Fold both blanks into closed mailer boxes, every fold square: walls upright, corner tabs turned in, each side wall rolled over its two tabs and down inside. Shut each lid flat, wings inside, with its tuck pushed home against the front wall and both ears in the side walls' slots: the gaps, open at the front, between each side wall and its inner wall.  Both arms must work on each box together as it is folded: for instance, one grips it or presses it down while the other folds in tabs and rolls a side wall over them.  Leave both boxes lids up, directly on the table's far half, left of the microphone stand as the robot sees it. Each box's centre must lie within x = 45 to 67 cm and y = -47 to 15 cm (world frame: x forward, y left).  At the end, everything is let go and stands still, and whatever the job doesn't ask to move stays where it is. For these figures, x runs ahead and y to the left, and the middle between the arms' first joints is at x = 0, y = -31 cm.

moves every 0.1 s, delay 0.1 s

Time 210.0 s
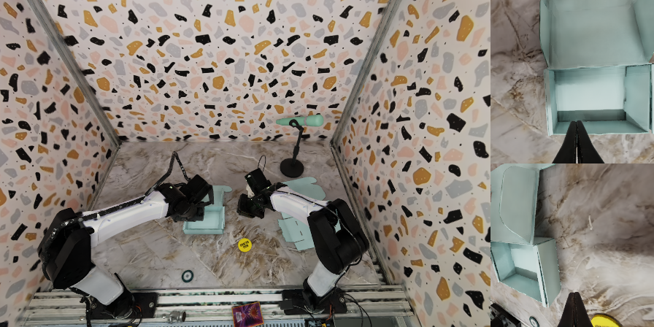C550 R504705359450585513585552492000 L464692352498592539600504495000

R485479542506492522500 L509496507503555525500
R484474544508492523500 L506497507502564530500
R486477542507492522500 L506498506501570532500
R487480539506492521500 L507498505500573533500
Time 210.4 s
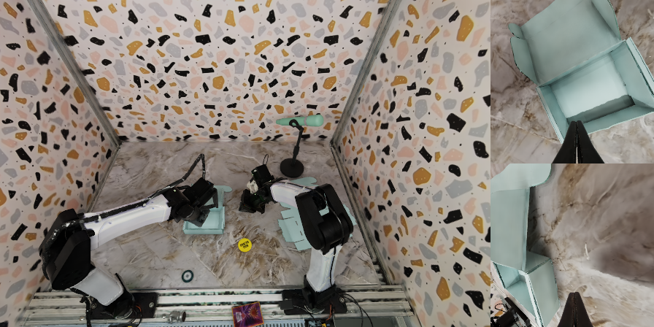C550 R503709368438578507578562492000 L465692352497591541579528445000

R484482535506493519500 L507498505500574534500
R481484531507493518500 L507498505500575534500
R477484524508494514500 L514509508502557519500
R475484521509496512500 L520520511502539504500
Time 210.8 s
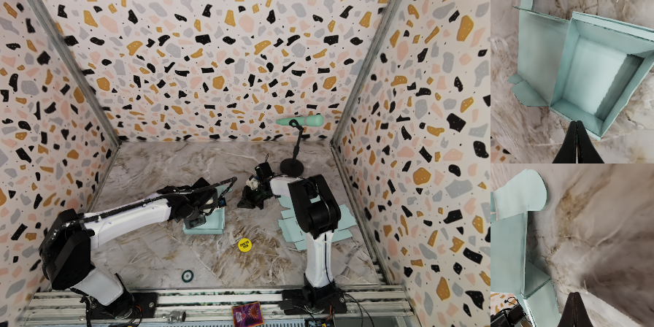C550 R500714373430571501571570491000 L465692352498590543516542411000

R474484521510497510500 L522527511501525491500
R473485522510498509500 L522527509500519485500
R477484519509499507500 L523516508500514485500
R484484515507500506500 L523506506501510488500
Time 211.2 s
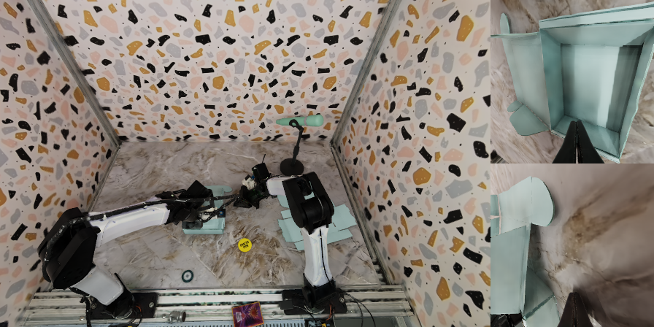C550 R495715376426568502567574496000 L465701354509591542502542409000

R491484513506500504500 L522509506502507491500
R493484512506500503500 L517520504501505493500
R494484512506500503500 L513528502499504495500
R494484512506500503500 L512529502499504496500
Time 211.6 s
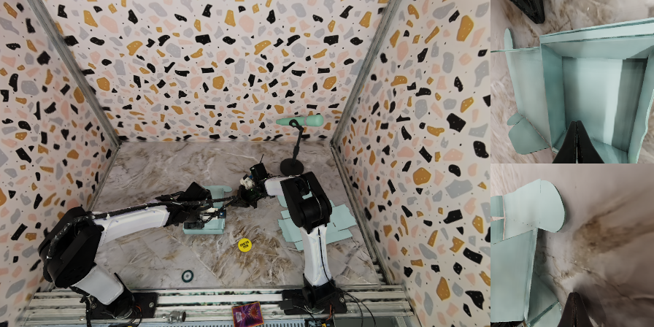C550 R495715376426567503567574496000 L467705355514589543501543410000

R494484511505500503500 L513523504500503495500
R495485510505500503500 L513518505500503495500
R496488507504500502500 L513512504500503495500
R498492504503500502500 L512511503500503495500
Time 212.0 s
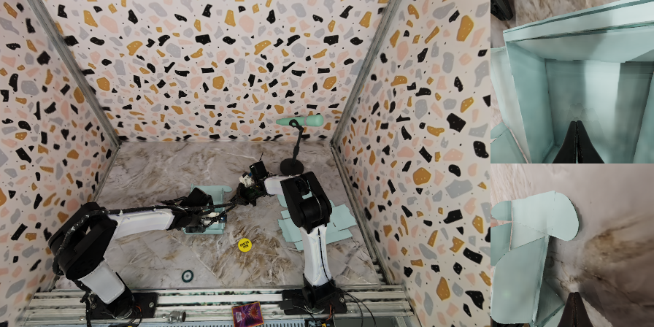C550 R493713379425566505566575498000 L468711356514589543500543410000

R498493502 L510512501499503495500
R499493501 L509511500498503496500
R499494500 L509512499498503496500
R499495500 L509512498499503496500
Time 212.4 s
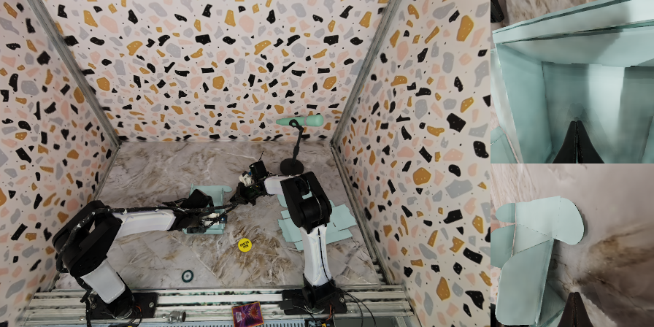C550 R493713379425565506565576499000 L468713356515589544501544410000

R500495500 L509513497498503496500
R500495499 L508513497498503497500
R500495499 L509511498498503497500
R500496499 L508511497498503497500
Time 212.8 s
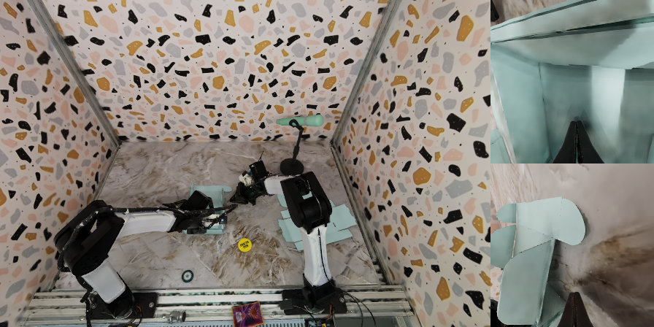C550 R493712379424565506565576499000 L469714356516588545501545411000

R500498499 L508510496497503497500
R500501498 L507511496497503498500
R500502498 L507511495496503498500
R500502498 L507511495496503498500
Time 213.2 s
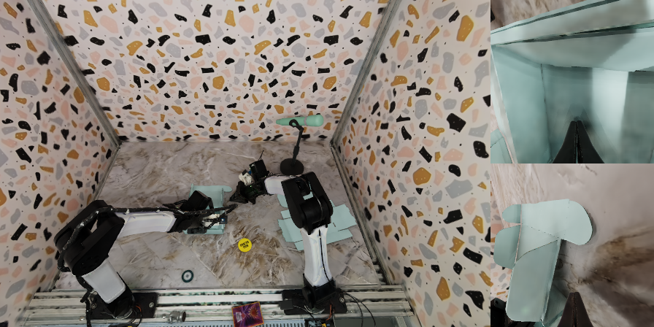C550 R493711380424565507565576500000 L469714357517587545501546411000

R500502498 L506510495496503498500
R500502498 L505510494496502499500
R500502498 L504510493496502499500
R501502498 L503510493496502499500
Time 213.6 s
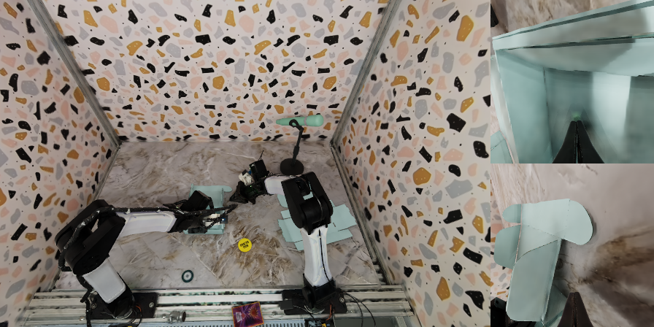C550 R493711380424565507565576500000 L470714357518587546501546411000

R501502498 L503510493496502499500
R501502499 L503510493495502500500
L503510492495502500500
L502510492495502500500
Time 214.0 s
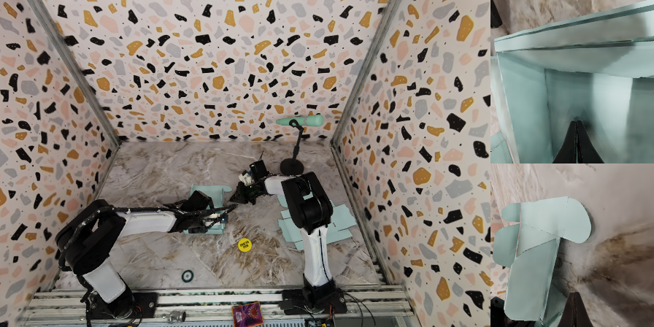C550 R493712379424565506565576499000 L470714358518587546502547412000

L502510492495502500500
L502498492495502500500
L503485491495502500500
L503477491495502500500
L502469492496501500500
R509486496500501496514 L498450493
R518470492501502493507 L495433493502500497500
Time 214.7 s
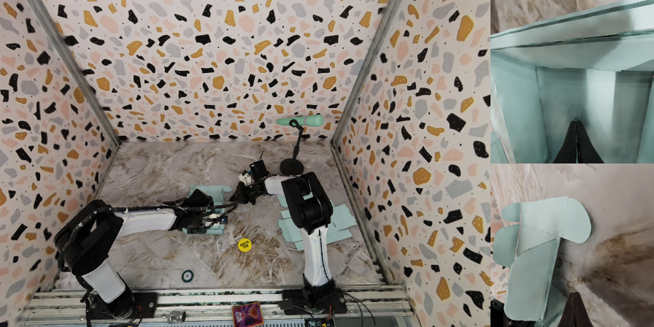C550 R493711379424565506565576499003 L469712354516590540499540408000

R520466490502502492507 L483434492503500497500
R519470490503502490500 L472446490502500498500
R519486491501503490500 L465462489
R515501488499503487505 L460475487
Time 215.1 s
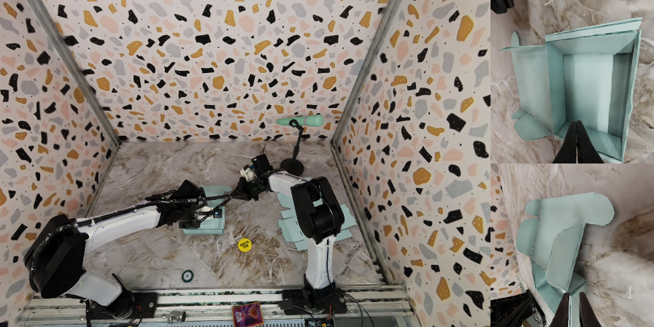C550 R496699376426567509568574502010 L463695353519589543502543410000

R511505485499503485505 L458482484
R507503485500503485500 L460486484
R503500483502503483506 L461486484
R502500482503504482506 L462487485501503499500
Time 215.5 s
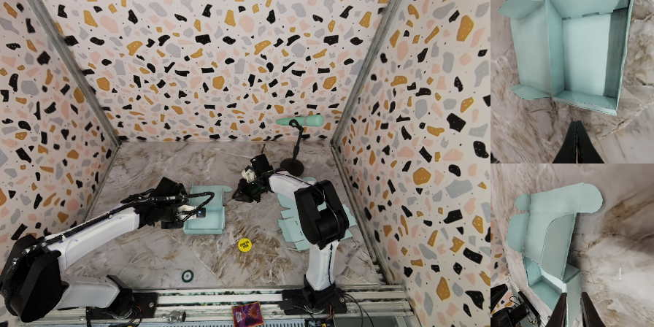C550 R497698372434575510575566502017 L449692350517589542503542409000

R505502486502505485500 L472489487501504499500
R507503487502506484506 L487498491501504499500
R509503487502506483506 L499507494501505500500
R508502484503507480508 L502506496501503499500
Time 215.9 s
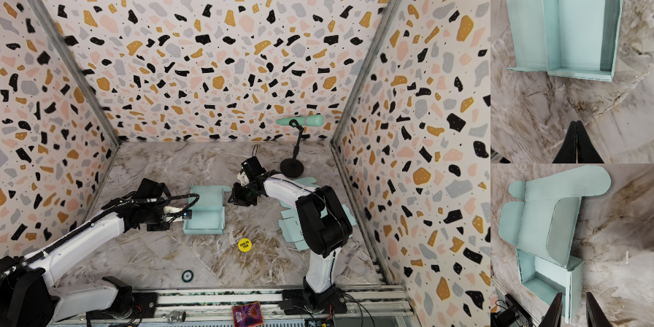C550 R495697367444582513583556503025 L441693347517590540502540409000

R506500481504506480506 L503499500503502499500
R507499482504507479508 L505491504504502498500
R509498484505508479506 L504491504504501498500
R507499488505508478508 L504491503504501498500
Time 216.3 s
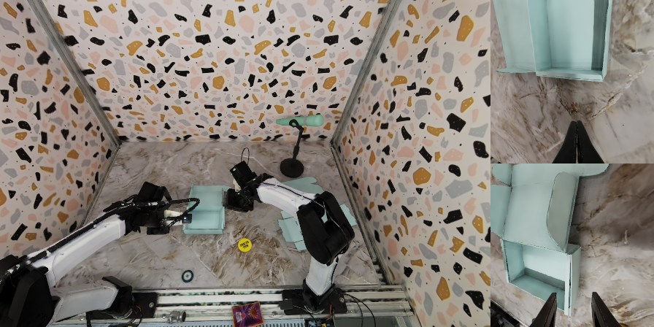C550 R494697359458589516591541504035 L441695346517590540501540408000

R502497491506508478506 L504492503503501498500
R496498499507507478507 L503492502503501498500
R496503503506507479505 L503493502503501499500
R499512505504507479500 L502493502
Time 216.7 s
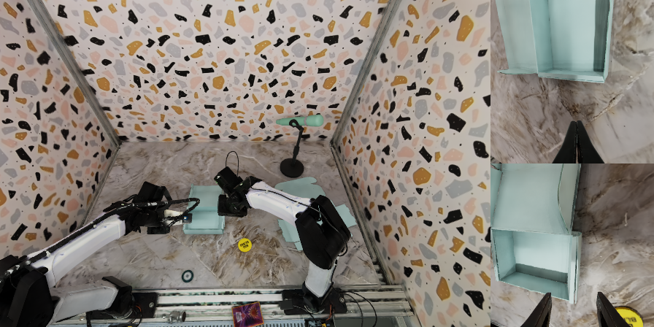C550 R488695355472593522596527506045 L442694346518590541501541409000

R506515505502507482500 L501495502
R507512505502506483505 L500497501
R506508505503505485505 L500498501
R503507505503504485500 L500498502
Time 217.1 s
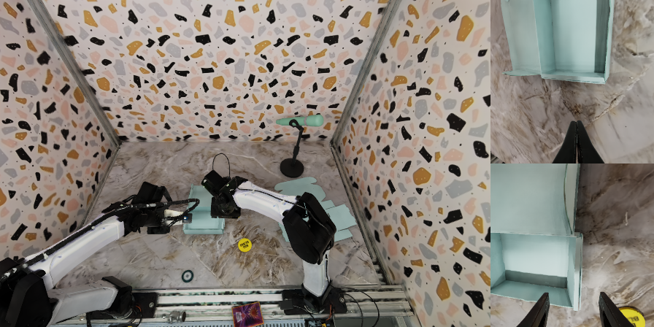C550 R487697355484596523599516504049 L442693346519589542500542409000

R502508502503504485500 L500498501
R503509502503504484500 L500498501
R504509503503504485500 L500498501
R507508504503504488500 L500499501
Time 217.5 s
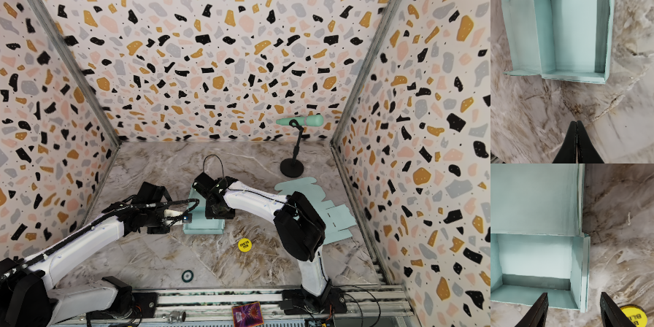C550 R484698354491597524600508504049 L442693346519589542500542409000

R510506505502504490500 L500498502
R512505505502504491500 L500498501
R510505506502503492500 L499499501
R509505506502503493500 L499500501
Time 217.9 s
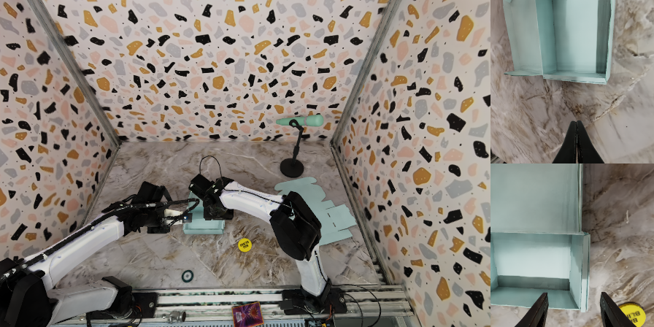C550 R485699353494597524600505503049 L442693347519589542500543410000

R508505506502503493500
R507505505502502494500
R505503504502502496500
R504501502
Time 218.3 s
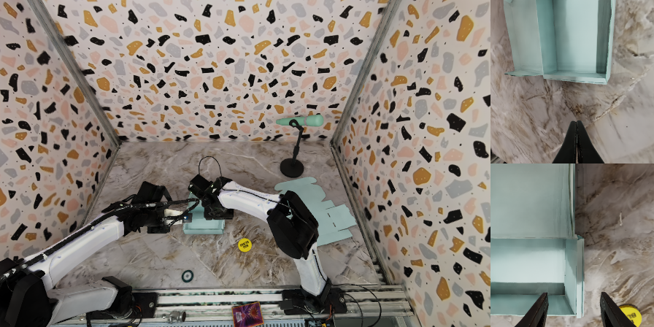C550 R486700355500597526600500501049 L442693347519589542500543410000

hold
hold
hold
hold
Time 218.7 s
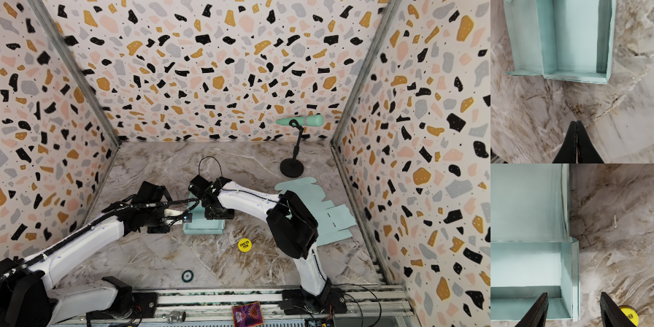C550 R487700355501596527600499500049 L442693347519589542500543410000

R498510501
R497521502
R497528503
R498533503
R499527502499500500493
R498519501500500501493
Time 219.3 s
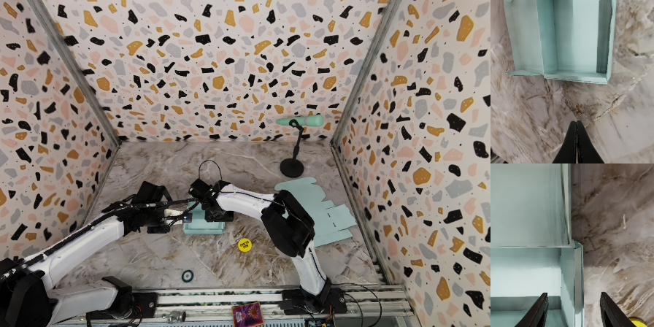C550 R486708356502597526600498501047 L442693347519589542500543410000

R497517500500500501493
R498519499
R500518499
R501514499
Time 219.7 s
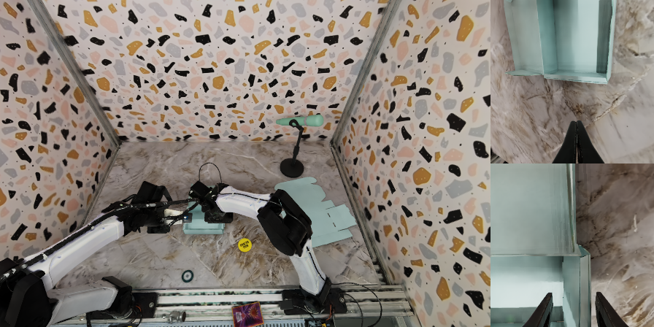C550 R486711356501596527600498500040 L442693347519589542500543410000

R502509499500500501487
R502507499500500501487
R503507499500500500481
R502505499500499500487
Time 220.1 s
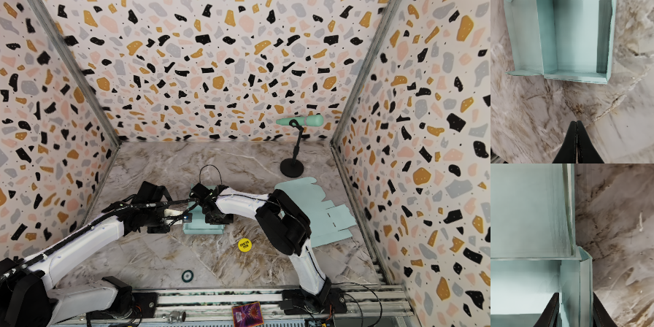C550 R486712356502596526600498500022 L442693347519589542500543410000

R502504499500499501484
R503505499500499501490
R502504499
R501504498
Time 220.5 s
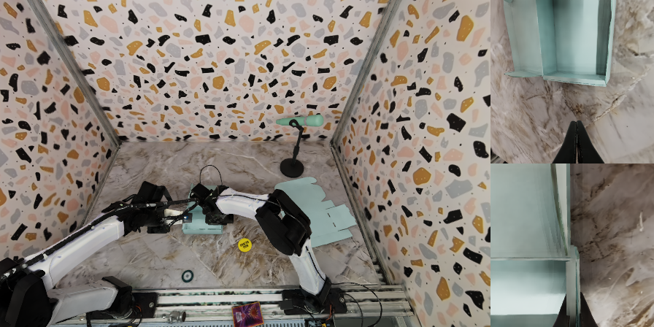C550 R486713356501596527600499500005 L442693347519589542500543410000

R501504498
R501504498
R501504498499499500514
R501504498499499500514
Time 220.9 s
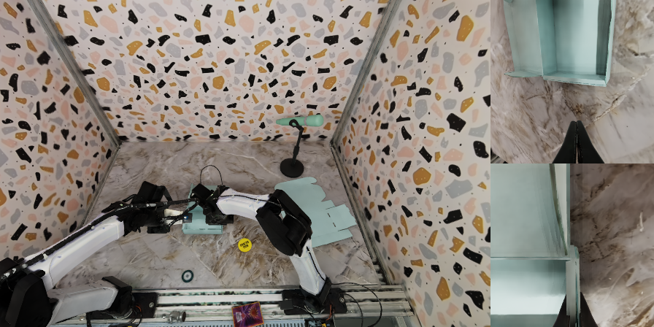C550 R486713356500596527600499500010 L442693347519589542500543410000

R501502498499499500509
hold
R498498501
R498498501
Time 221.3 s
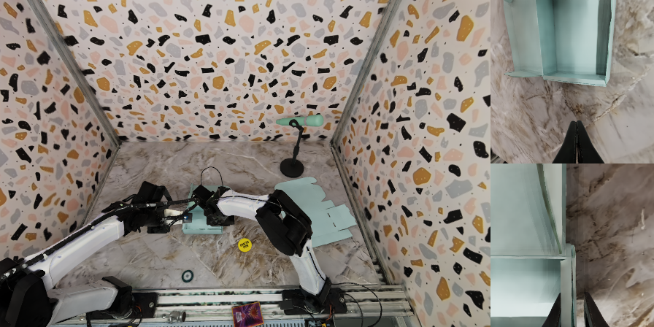C550 R487714355501596527600499501018 L442693347519589542500543410000

R498498501499501500517
R499498501500501500517
R499498501500501500509
hold
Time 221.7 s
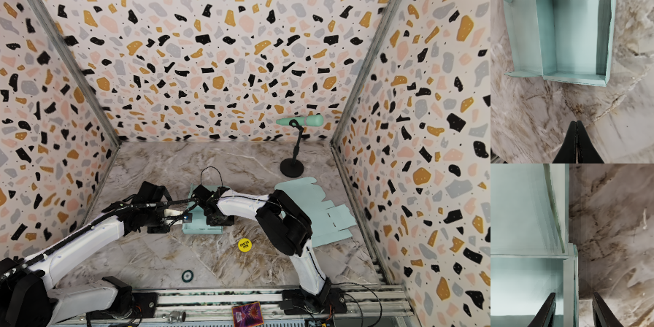C550 R486714355500596527600499501035 L442693347519589542500543410000

hold
hold
R501484500
R501468500
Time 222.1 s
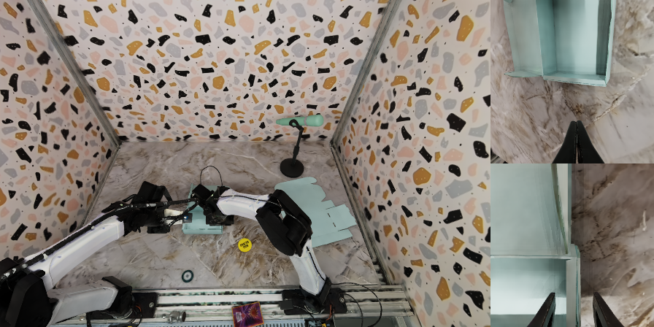C550 R486713355501596526600499501035 L442693347519589542500543410000

R501460500
R502458499
R506469496
R506477496
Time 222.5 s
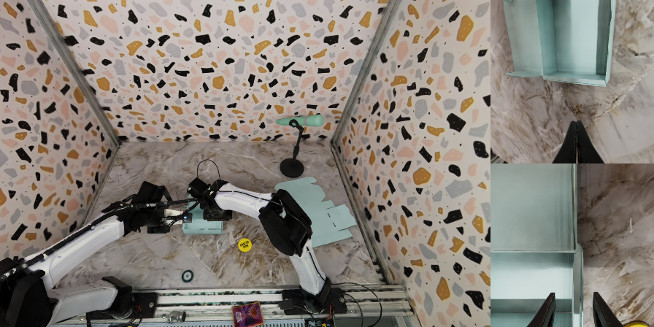C550 R485705356502597526600498501035 L442693347519589542500543410000

R505483497
R503484499
R501484500502500503500
R500484501502500503500
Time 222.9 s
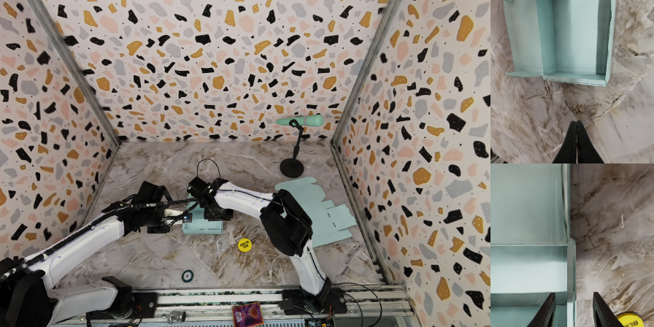C550 R486704355504597524600496501035 L442693347519589542500543410000

R499485501502500503500
R500491501
R500497501
hold
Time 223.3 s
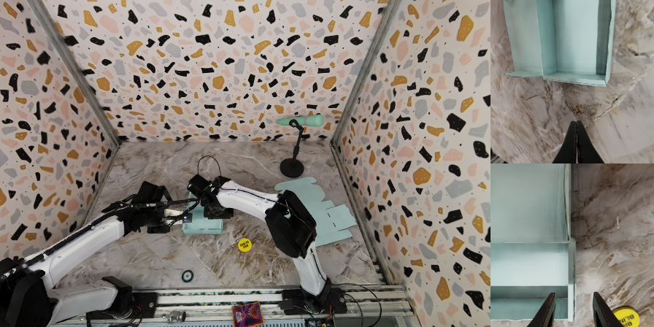C550 R486700355501596526600499501035 L442693347519589542500543410000

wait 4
R510491502499500505492
R519480505499500510492
R527472507498500514495
R525478509499498518492
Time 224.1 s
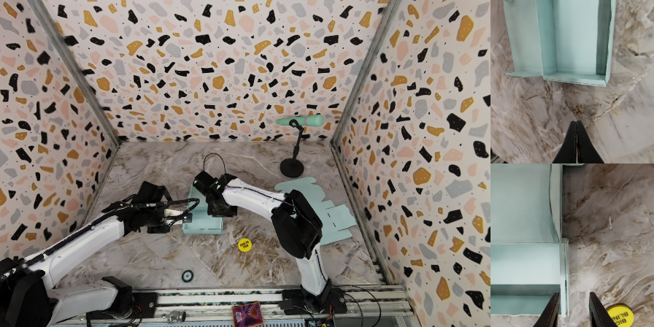C550 R492695357495597525600506498028 L442693347519589542500543410000

R519492508498496521492
R507513505497494518493 L515501504
R495522505497494516500 L529502508
R484524507498493515500 L540502511
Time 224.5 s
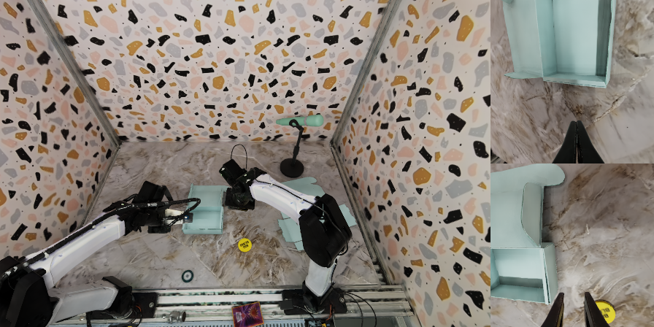C550 R500694360479595522597522496018 L446693347519589541498542409000

R484518509499493516500 L541501514501497498500
R489513513499494516500 L540500516502496498500
R492512512499495513500 L532499515502495498500
R493512512499495513494 L532504514502495499500
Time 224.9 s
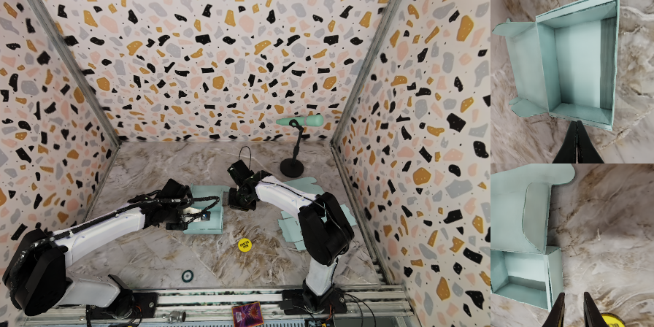C550 R499696363465592520593536497018 L460695351520590540496541409000

R493513511498494514494 L532509514502495499500
R495516513497494516495 L529521513502496499500
R495518514496493517500 L522529512502496499500
R494518513496493517500 L508532509502496499500
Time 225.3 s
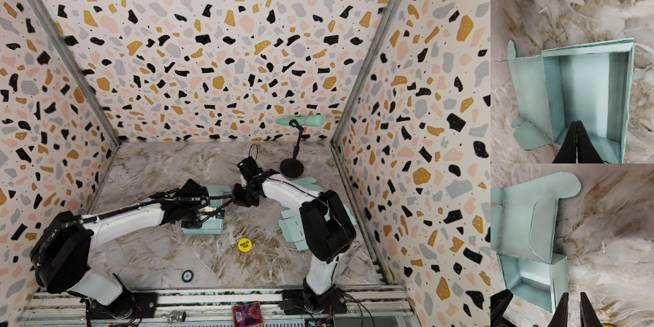C550 R500697368453586518588548497010 L470700354519590540497541409000

R493517511496492518500 L500533506502497498500
R493515511497492518500 L496532502501497499500
R493515511497492519500 L496531501
R493515511497492519495 L498524502
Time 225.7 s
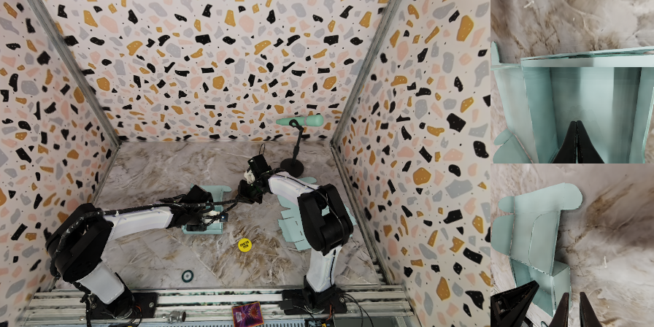C550 R501699373440579513579561497010 L471709355519589541498542409000

R493515510497492519495 L497519501
R490516508497493517494 L496518499
R486516508498493515500 L494520497
R481518506500494511500 L493518495
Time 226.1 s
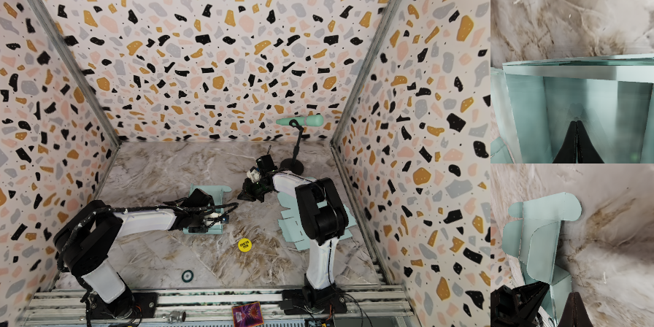C550 R501703376429570508570571495000 L471714356521588542499543410000

R479517506501495508500 L493514496
R479515506502496506500 L493511496
R481512506502496505500 L493511495
R481511504502496504500 L492511494498498502500
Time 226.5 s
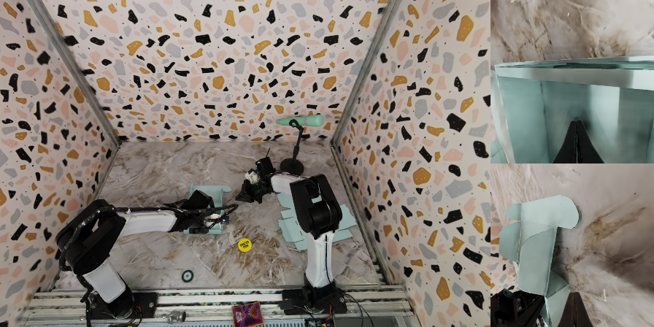C550 R499707378427567508567574496000 L472714356521588543499544410000

R482511503501497504500 L492511494498498502500
R483511502501497504500 L492511493498499502500
R484512502500497503500 L492511493497499502500
R484513502500497503500 L492511493497499503500
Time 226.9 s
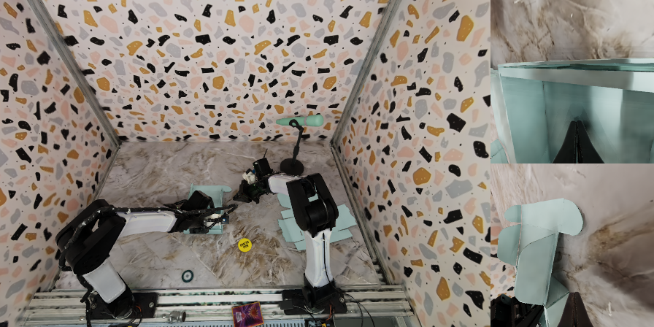C550 R496709379426567508567574497000 L472714357522587544500545411000

R485511502500497503500 L492511492497499503500
R487510501501497503500 L492511493497499503500
R489508500501497503500 L491511492496499503500
R490507500501497502500 L491511492496499503500
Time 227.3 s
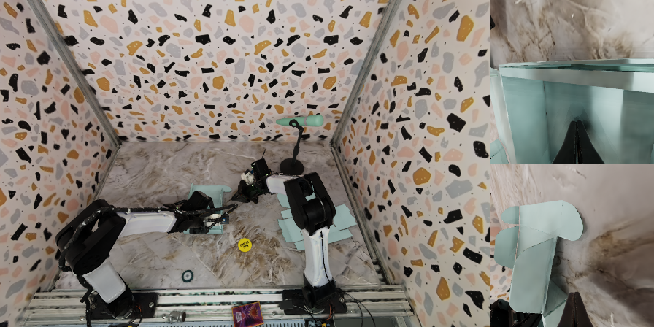C550 R495710380426566508566575497000 L472714357522587545501546411000

R490507499500497502500 L491511492496499503500
R490507498500497502500 L491511492496499503500
R492506498500498502500 L491511492496499503500
R495503498 L491511492496499503500
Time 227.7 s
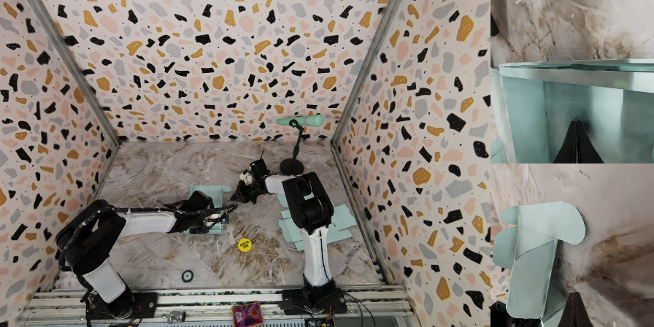C550 R493712380425566507566575498000 L472714357522587545501546411000

R498500499 L491511492496499503500
L491511492496500504500
R501502498 L491511492496500504500
R501503498 L491511492496500504500
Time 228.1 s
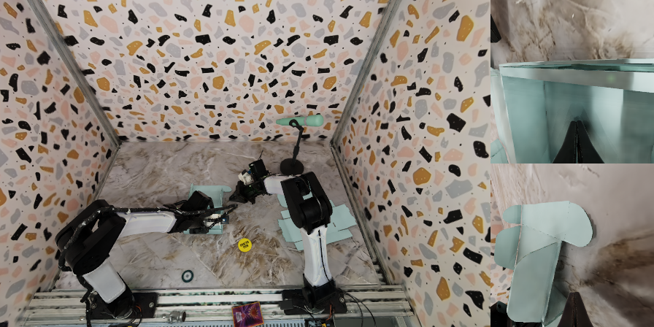C550 R492711380424565507565576499000 L472714357522587545501546411000

R501503498 L492511492496500503500
R502503498 L492511492496500503500
R501503498 L491511492496500504500
R501503498 L491511492496499504500
R501503498 L491511492496499504500
R501502498 L491511492496500504500
R501502499 L492511492496500504500
L492511492496500503500
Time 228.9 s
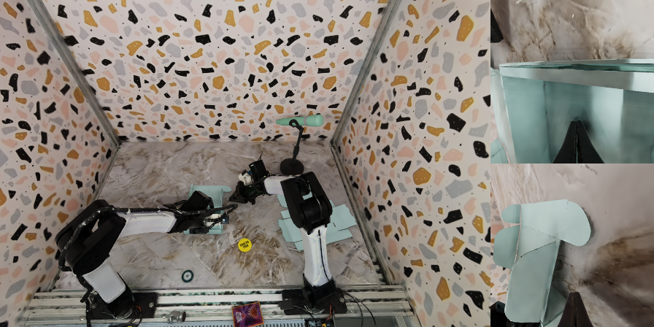C550 R492712380424565506565576498000 L472714357522587545501546411000

L491511492496500503500
R495502499 L492511492496500504500
R490504499 L491510492496500504500
R485505499 L491511492496499504500
R482505500 L491511492496500504500
R483502504 L491511492496500504500
R484498508503501500500 L492511492496500504500
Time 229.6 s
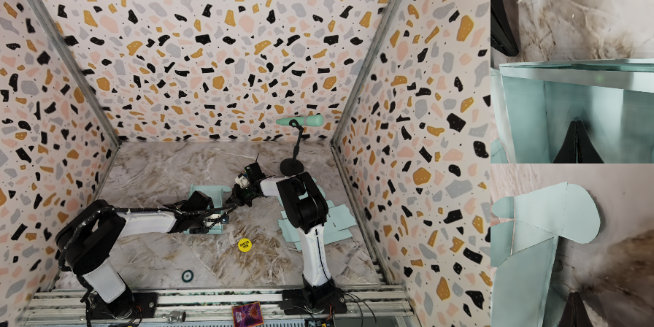C550 R488715377424565503565576497000 L472714357522587545501546411000

R484496510504502500500 L492511492496500504500
R483493513504502500500 L492511492496500504500
R486492516504502499500 L492511492496500504500
R490491520504502499500 L492511492496500504500
